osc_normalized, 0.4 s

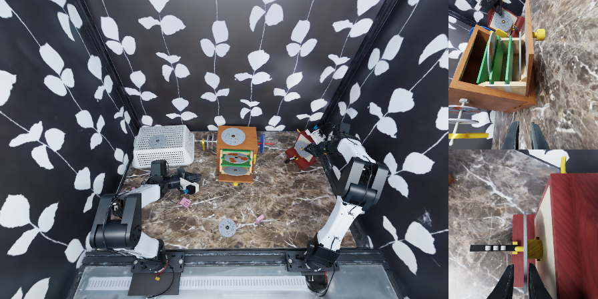R 488 -395 133, 56 32 -76, 48 -87 -1, 18. L 319 165 126, 39 -86 -33, -59 4 -81, 13. Camera -122 56 856, 64 -1 -77, -1 -100 1

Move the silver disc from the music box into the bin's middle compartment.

[0.007, 0.011, -0.002, -0.008, 0.007, 0.005, 1.00, 0.000, 0.000, 0.000, 0.000, 0.000, 0.000, 0.73]
